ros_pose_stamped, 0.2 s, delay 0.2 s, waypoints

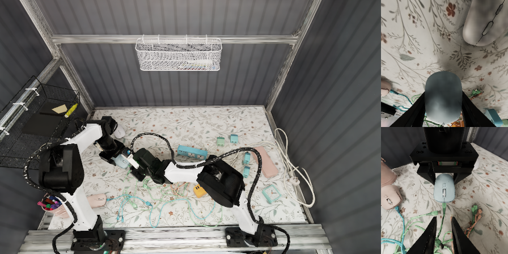R 282 193 101, 41 70 -59, 86 -51 1, 28. L 341 290 65, -5 -8 -100, 86 -51 0, 58. Camera -124 -63 885, 63 -1 -78, -2 -100 0
right_pose: {position: {x: 0.2818, y: 0.1930, z: 0.1008}, orientation: {x: -0.772, y: -0.444, z: -0.395, w: 0.224}}
right_gripper: {position: 0.0283}
left_pose: {position: {x: 0.3405, y: 0.2901, z: 0.0651}, orientation: {x: 0.869, y: 0.492, z: -0.041, w: 0.023}}
left_gripper: {position: 0.0579}

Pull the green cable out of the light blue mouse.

right_pose: {position: {x: 0.2863, y: 0.2010, z: 0.0934}, orientation: {x: -0.773, y: -0.443, z: -0.394, w: 0.224}}
right_gripper: {position: 0.0279}
left_pose: {position: {x: 0.3404, y: 0.2896, z: 0.0651}, orientation: {x: 0.870, y: 0.491, z: -0.040, w: 0.026}}
left_gripper: {position: 0.0166}
